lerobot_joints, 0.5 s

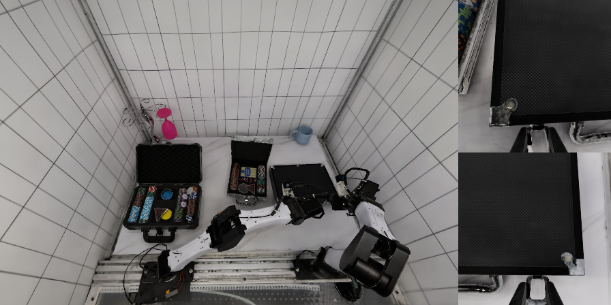R joints -36 71 39 -29 -22 -33, 264 -425 81, 56 2 -83, 3 -100 -1, 19. L joints -74 146 131 -53 -35 -72, 257 -215 66, 64 -14 -75, 1 -98 19, 19. Camera -117 56 888, 64 0 -77, -2 -100 -1
{"right_j1.pos": -36.2, "right_j2.pos": 71.5, "right_j3.pos": 39.2, "right_j4.pos": -28.7, "right_j5.pos": -21.5, "right_j6.pos": -32.7, "right_grip.pos": 21, "left_j1.pos": -73.7, "left_j2.pos": 145.6, "left_j3.pos": 130.7, "left_j4.pos": -53.3, "left_j5.pos": -34.8, "left_j6.pos": -71.5, "left_grip.pos": 20}

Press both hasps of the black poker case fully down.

{"right_j1.pos": -40.5, "right_j2.pos": 71.4, "right_j3.pos": 29.1, "right_j4.pos": -19.9, "right_j5.pos": -23.4, "right_j6.pos": -36.8, "right_grip.pos": 20, "left_j1.pos": -76.4, "left_j2.pos": 144.9, "left_j3.pos": 122.5, "left_j4.pos": -45.3, "left_j5.pos": -36.4, "left_j6.pos": -74.8, "left_grip.pos": 20}
